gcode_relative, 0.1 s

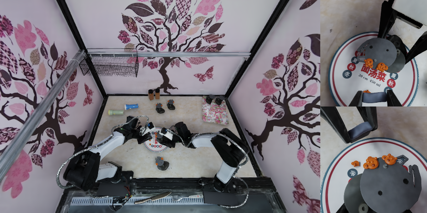R 246 37 60, 13 81 -58, 99 -17 -2, 55. L 245 128 104, 29 -66 -70, -91 -42 2, 29. Camera -145 37 903, 63 4 -78, 7 -100 1

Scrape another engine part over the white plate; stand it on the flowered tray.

T1 G91 G1 X0.0 Y0.0 Z0.0 A0.0 B0.0 C0.0 S14.2
T2 G91 G1 X-1.0 Y1.7 Z9.9 A-3.4 B-1.5 C-0.3 S0.0
